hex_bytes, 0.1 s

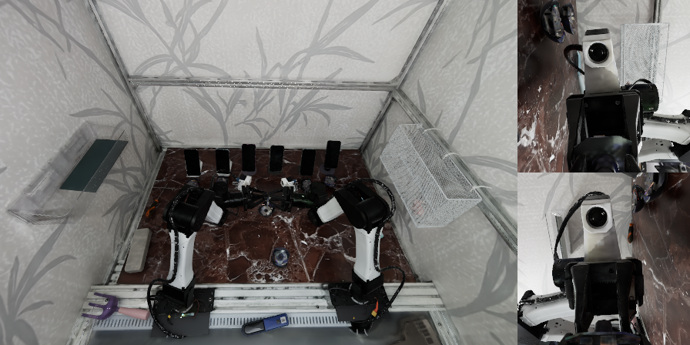R 69 738 467, -99 1 11, 0 100 -7, 43. L 40 736 472, 99 0 17, 0 -100 0, 28. Camera 854, 2 78 63, 100 -3 0

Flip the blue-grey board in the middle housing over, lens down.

7FA7E77D67C181D7FA9C081280C7C482B816867AAC
